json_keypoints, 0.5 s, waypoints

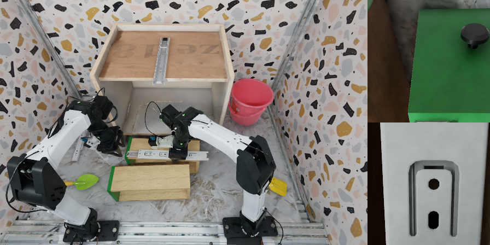R 250 -20 145, 1 23 -97, 100 -6 -1, 49. L 261 197 173, -5 -31 -95, 100 -8 -3, 41. Camera -160 -49 878, 62 -1 -79, -2 -100 0
{"right": {"points": [249.0, -47.4, 262.0, 215.3, -18.3, 145.3, 284.4, -22.3, 144.8]}, "left": {"points": [266.7, 234.2, 287.5, 291.2, 194.8, 172.7, 230.2, 200.0, 174.2]}}

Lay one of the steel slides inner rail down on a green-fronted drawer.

{"right": {"points": [250.0, -44.4, 259.7, 216.6, -18.8, 142.3, 284.8, -22.6, 141.9]}, "left": {"points": [264.5, 203.6, 260.6, 291.3, 164.5, 146.3, 231.5, 167.9, 146.9]}}
